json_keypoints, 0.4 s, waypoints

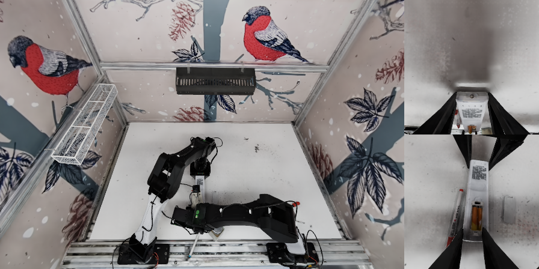R 179 85 36, 60 0 -80, 7 -100 5, 29. L 339 77 15, -14 2 -99, 0 -100 -2, 49. Camera -99 85 884, 64 -2 -76, -1 -100 2
{"right": {"points": [106.9, 84.9, 132.2, 177.0, 109.1, 34.7, 180.4, 60.3, 37.3]}, "left": {"points": [355.1, 75.0, 133.5, 338.5, 43.0, 14.0, 338.7, 111.8, 15.3]}}

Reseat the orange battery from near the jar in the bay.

{"right": {"points": [112.8, 88.0, 144.8, 192.4, 112.3, 55.0, 191.8, 63.1, 54.7]}, "left": {"points": [359.2, 68.3, 127.9, 347.7, 54.3, 8.6, 347.9, 80.1, 8.3]}}
